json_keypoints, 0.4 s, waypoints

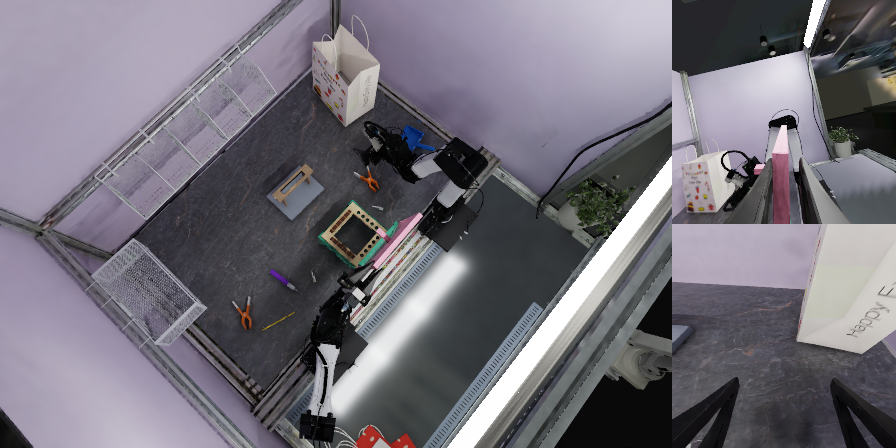R 380 -307 71, 91 0 -42, 1 -100 3, 91. L 37 76 371, -9 -89 44, -97 -1 -22, 24. Camera -11 290 1498, 18 -20 -96, -74 -67 0
{"right": {"points": [270.9, -306.5, 121.5, 379.3, -251.2, 69.7, 380.7, -362.1, 73.2]}, "left": {"points": [47.8, 182.8, 317.8, 15.6, 75.4, 365.9, 58.5, 75.9, 375.7]}}

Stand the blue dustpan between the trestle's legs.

{"left": {"points": [50.1, 181.6, 312.5, 19.7, 73.1, 359.0, 61.7, 73.6, 367.8]}}
